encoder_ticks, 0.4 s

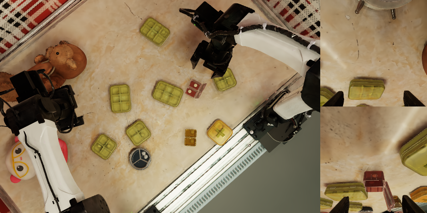R joints 6 98 68 -66 -21 73, 267 -214 73, -14 35 -93, -93 -36 1, 65. L joints -13 127 119 -75 9 -82, 441 175 107, 6 -19 -98, 92 -36 13, 70. Camera 218 17 862, 7 -5 -100, -65 -76 0
2114,3164,2820,1293,1811,2884,65,1897,3497,3400,1192,2153,1120,70

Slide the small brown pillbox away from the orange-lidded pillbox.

2172,3181,2727,1448,1803,2962,65,1897,3497,3400,1192,2153,1120,70
